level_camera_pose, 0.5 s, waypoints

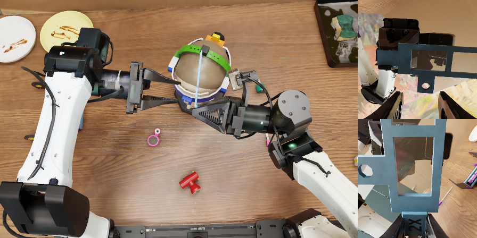R 25 603 226, -99 -1 14, 7 83 56, 19. L -28 557 252, 98 18 -7, 15 -51 84, 33. Camera 888, -3 94 33, 100 3 0
R506651306401499514507583556019 L493639313598518493515449584033

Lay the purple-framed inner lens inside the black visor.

R506651307401499514507583555000 L492637313599514494513447584034
